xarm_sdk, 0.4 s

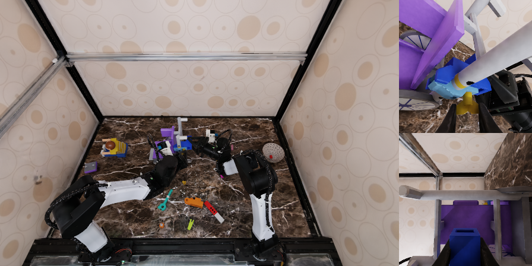R 448 -20 150, 50 87 0, -1 0 -100, 30. L 369 13 155, 89 -33 -33, -3 -76 65, 27. Camera -109 -58 888, 64 -1 -77, 0 -100 1
right.set_servo_cartesian([448.0, -19.7, 150.2, -90.1, 0.3, -30.0])
right.set_gripper_position(268)
left.set_servo_cartesian([368.6, 13.1, 155.4, 116.8, -42.8, 50.8])
left.set_gripper_position(240)

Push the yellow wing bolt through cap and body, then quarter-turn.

right.set_servo_cartesian([448.0, -19.7, 150.3, -90.1, 0.4, -29.9])
right.set_gripper_position(215)
left.set_servo_cartesian([371.5, 16.8, 156.5, 106.7, -33.9, 57.9])
left.set_gripper_position(192)
